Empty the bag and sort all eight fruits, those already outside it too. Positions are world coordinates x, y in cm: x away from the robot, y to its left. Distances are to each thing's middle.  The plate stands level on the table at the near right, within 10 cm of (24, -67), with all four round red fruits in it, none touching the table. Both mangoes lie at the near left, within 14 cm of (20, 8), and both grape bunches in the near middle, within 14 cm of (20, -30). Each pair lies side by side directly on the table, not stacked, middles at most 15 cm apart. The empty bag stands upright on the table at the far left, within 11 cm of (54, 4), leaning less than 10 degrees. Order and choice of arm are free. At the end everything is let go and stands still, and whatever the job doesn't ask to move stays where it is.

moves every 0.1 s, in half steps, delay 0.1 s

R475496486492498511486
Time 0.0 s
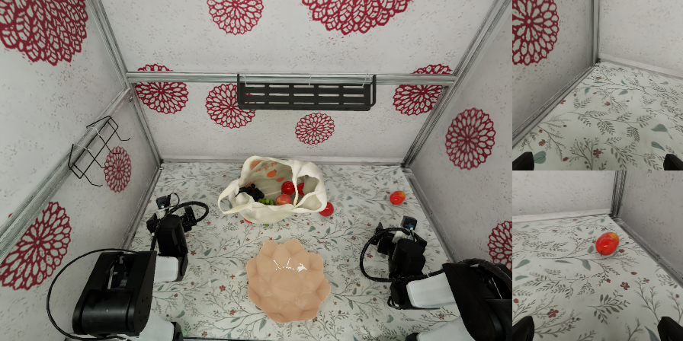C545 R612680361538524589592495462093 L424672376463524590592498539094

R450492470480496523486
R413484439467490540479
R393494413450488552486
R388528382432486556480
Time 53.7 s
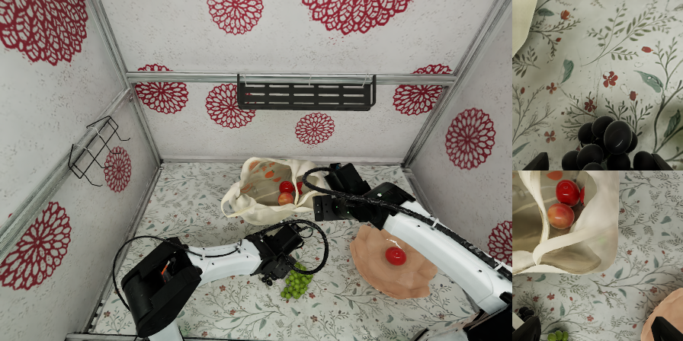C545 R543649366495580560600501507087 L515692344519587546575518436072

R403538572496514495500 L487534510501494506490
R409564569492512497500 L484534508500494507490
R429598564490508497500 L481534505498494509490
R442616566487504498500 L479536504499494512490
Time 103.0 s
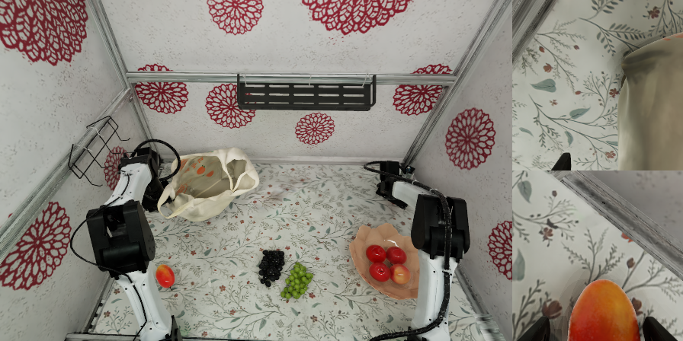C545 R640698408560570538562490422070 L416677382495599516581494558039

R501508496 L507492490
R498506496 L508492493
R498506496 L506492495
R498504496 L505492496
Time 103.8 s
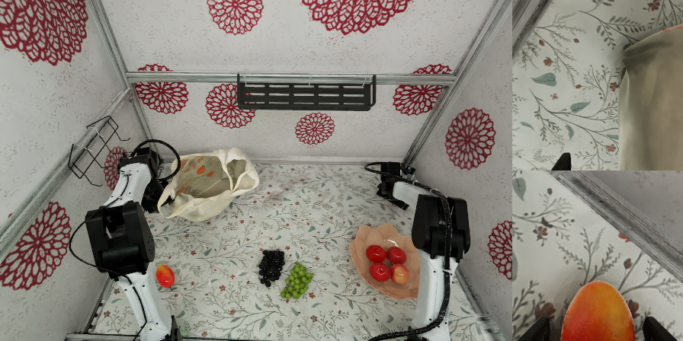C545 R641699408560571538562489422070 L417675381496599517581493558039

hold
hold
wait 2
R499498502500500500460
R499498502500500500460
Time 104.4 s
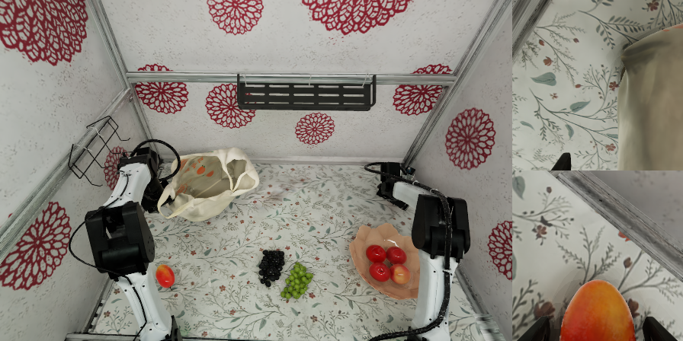C545 R640699408560571538562489422051 L417676381496599516581493558039

R500498500500500500460
R500498500500500500460
R500498500500500500460
R500498500500500500460
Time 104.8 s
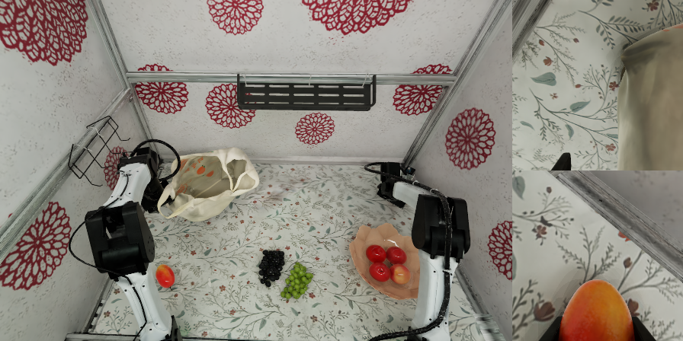C545 R641699408560571538562489422046 L417676381496599516581493558039

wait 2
R500482500
R500466500
R490432497
R480396497500496500490
R431390482502484501490
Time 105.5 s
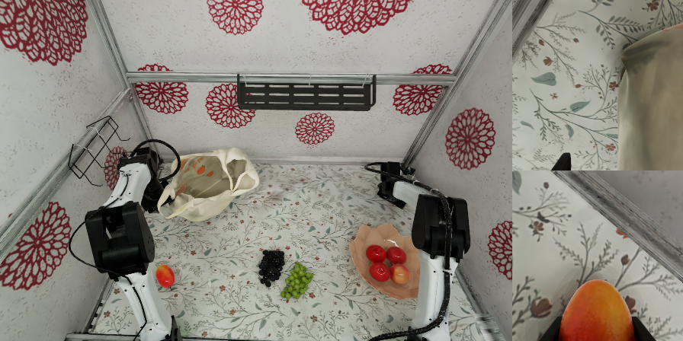C545 R640697406559573534563485423046 L417676381496599516581493558039

R382386473504474501490
R339406463504464501490
R325434459500460500490
R334460454497462500490
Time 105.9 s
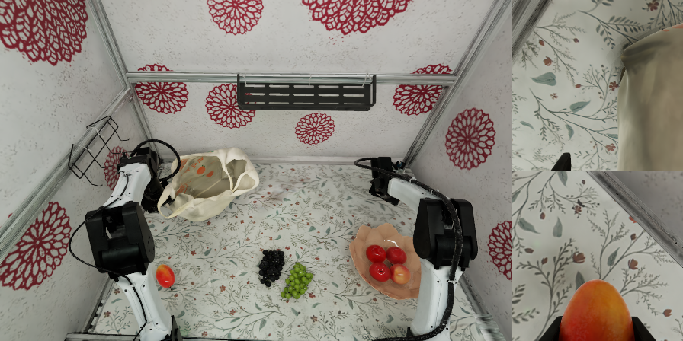C545 R615687400552573544576484436046 L417676381496599516581493558039

R345468450497464500490
R349464448499464502490
R348458445502462501490
R347458444504462501490
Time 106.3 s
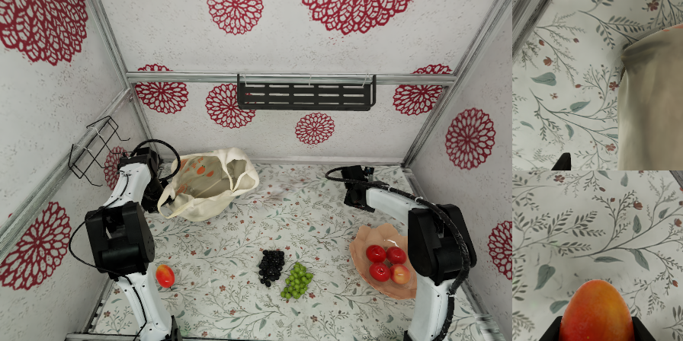C545 R588686391542575551587481455046 L417676381496599517581493558039

R348462442504462501490
R349468440504462501490
R353470439504462501490
R357470434506464502490
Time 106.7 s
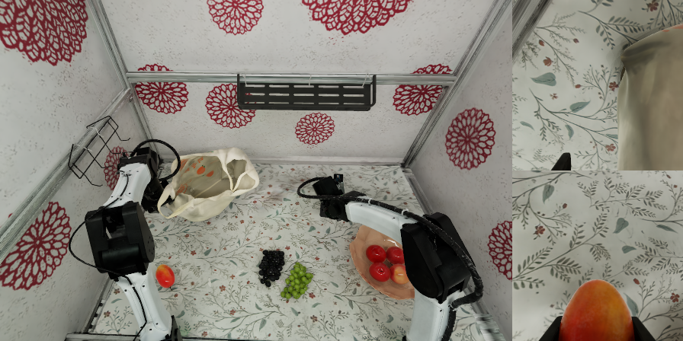C545 R564686382531575558595480476046 L417676381496599517581493558039

R360470433506464502490
R360470433508464503490
R360472433508464503490
R357472437506464505490
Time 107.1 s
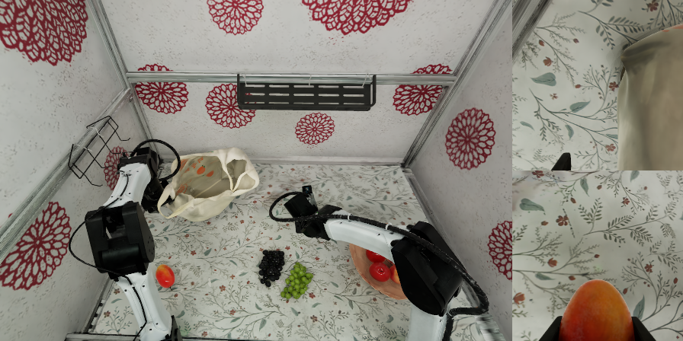C545 R539686371517575564598479499046 L417676381496599517581493558039

R355472440508464506490
R349472448508464506490
R345482450505462506490
R344490451504460505490
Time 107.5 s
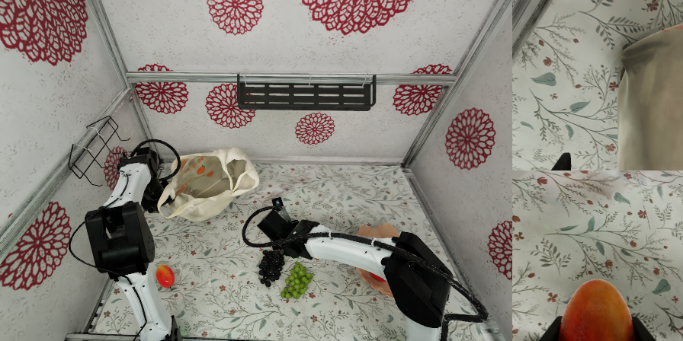C545 R514684360500573568596481520046 L417676381496599517581493558039

R342490450504460505490
R335488452501458508490
R331486452500456510490
R331488452499456512490
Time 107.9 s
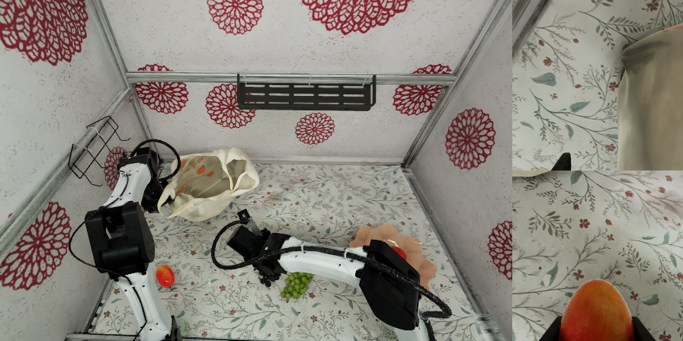C545 R489684352485572568590482540046 L417676381496599517581493558039

R332492450497456510490
R332498447496454509490
R332502443494454508490
R353522449494458505490
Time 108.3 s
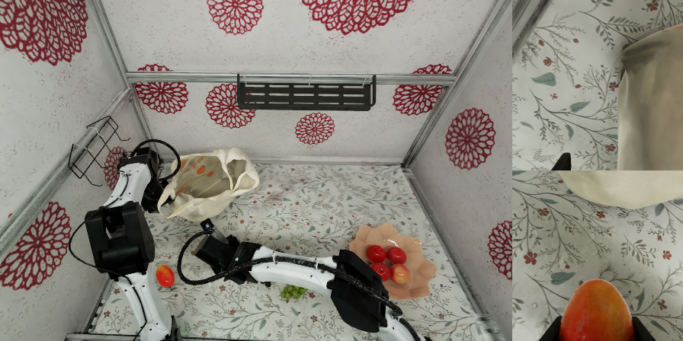C545 R461684346467570563580486558046 L417676381496599517581493558039

R371542455495462504490
R423562472494472501490
R461572485494482498490
R483556492494490501490
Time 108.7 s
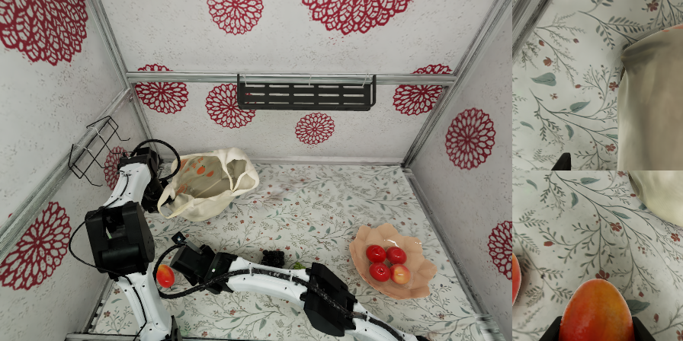C545 R447694340459571557571486569046 L417676381496599517581493558039

R482536497496492505490
R484518498497494508490
R484508498497494508490
R487502498498496506490
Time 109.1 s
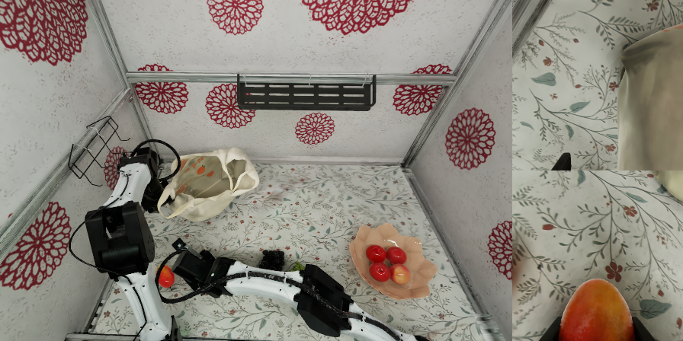C545 R446698340458571556570487570046 L417676381496599516581493558039

R488502499498496506490
R491502498496496505490
R491504498496496505490
R494504498
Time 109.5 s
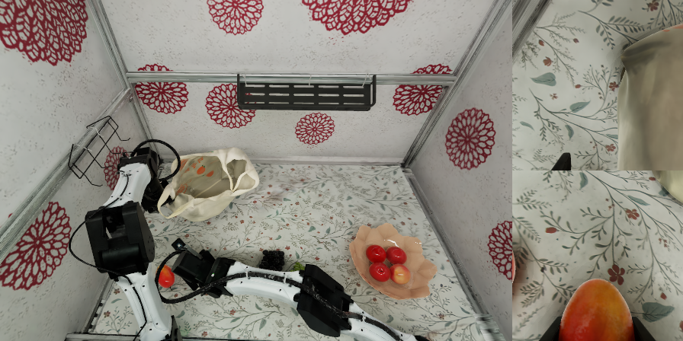C545 R445698340456571555570488571046 L417676381496599516581493558039

R496504499
R499504502
hold
hold
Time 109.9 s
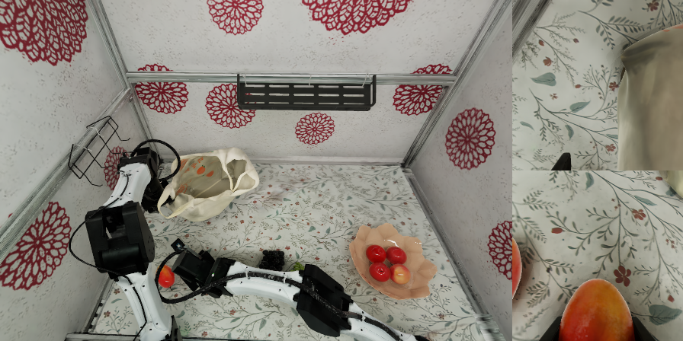C545 R444699340455571554569490571046 L417676381496599516581493558039

hold
hold
hold
hold
R500498500500500500518
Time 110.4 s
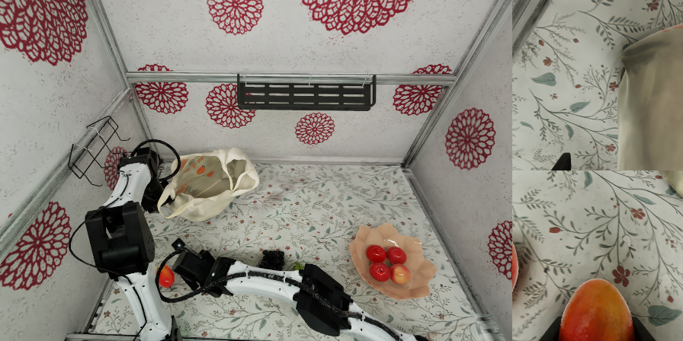C545 R444699340455571554569490571046 L417676381496599516581493558039

R500496500500500500518
R500496500500500500516
R500496500
R503482492
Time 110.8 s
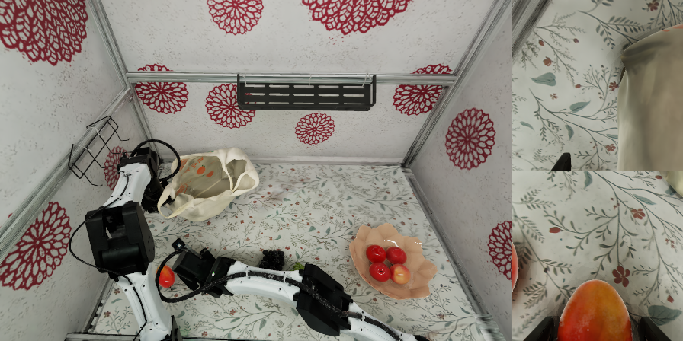C545 R445699340455571554569490571063 L417676381496599516581493558039

R507468488
R526434472
R543398457501498498500
R582370445503496502500
R606352440506492509500
R602364445506492512500
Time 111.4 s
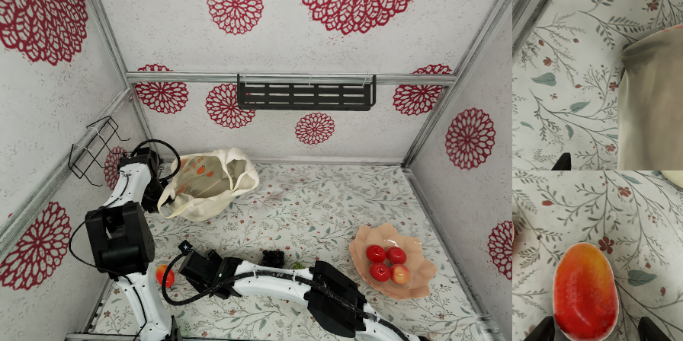C545 R459692333460576552568486572063 L417676381496599516581493558039

R572378459507492518500
R527416475505494516500
R508452483502494511500
R497472488501496508500
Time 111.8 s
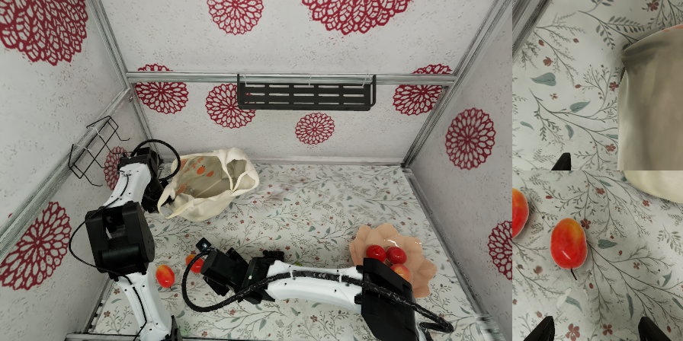C545 R468680330455572553567488573063 L417676381496599516581493558039

R498476489501496506500
R500474490501498506500
R497472490501498506500
R499472492501498506500
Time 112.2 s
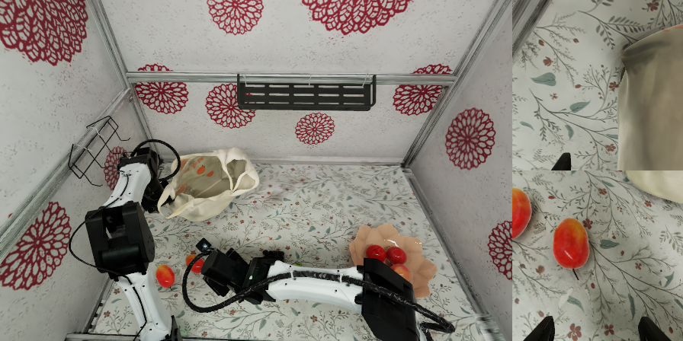C545 R468680329454572552566488574063 L417676381496599516581493558039

R499474492
R499482494
R500492497
hold
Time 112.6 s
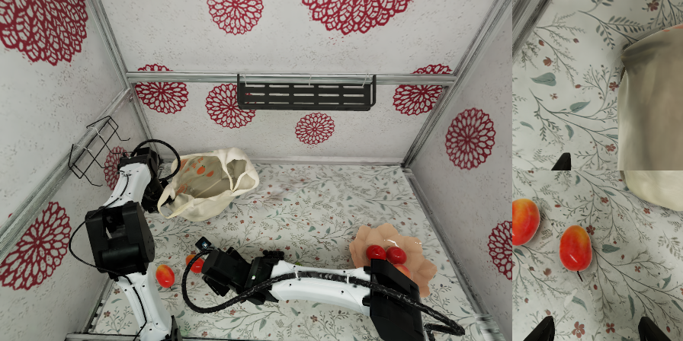C545 R468676328452571552566490574063 L417676381496599516581493558039

R500506500
R500506500
R500506500
R500506500
R500506500
R500506500
R500506500
R500506500
R500506500
R500504500
R500506500
R502504501
R500504500
R502504501
R502504501
R502504501
R500504500
R500504500
R500504500
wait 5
